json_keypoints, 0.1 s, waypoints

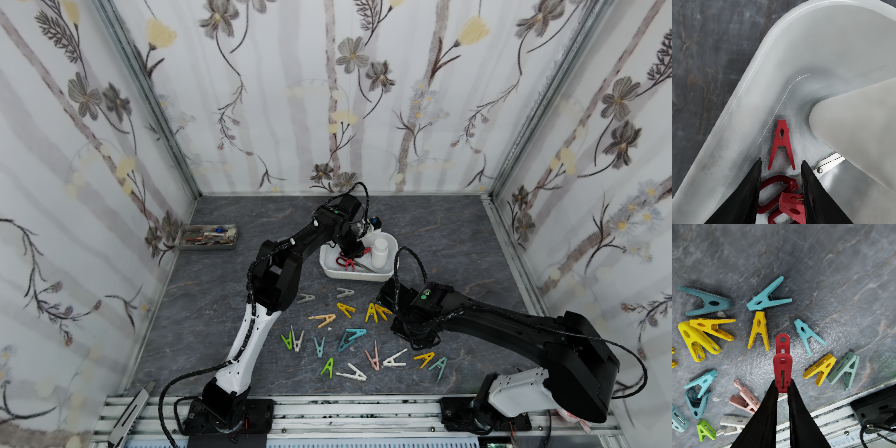R 173 -144 70, 15 -8 -99, -48 -88 0, 11. L 467 -21 30, 17 -40 -90, -92 -40 1, 39. Camera -127 56 891, 64 -1 -77, -1 -100 0
{"right": {"points": [155.4, -134.0, 188.2, 181.0, -129.9, 70.0, 165.9, -157.1, 69.9]}, "left": {"points": [447.0, 27.1, 138.4, 440.1, -32.9, 30.6, 493.9, -9.2, 30.0]}}

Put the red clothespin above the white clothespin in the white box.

{"right": {"points": [154.7, -133.9, 188.0, 178.2, -134.8, 69.9, 168.6, -152.4, 69.9]}, "left": {"points": [444.8, 24.3, 208.1, 442.2, -35.7, 100.1, 490.9, -3.2, 96.8]}}
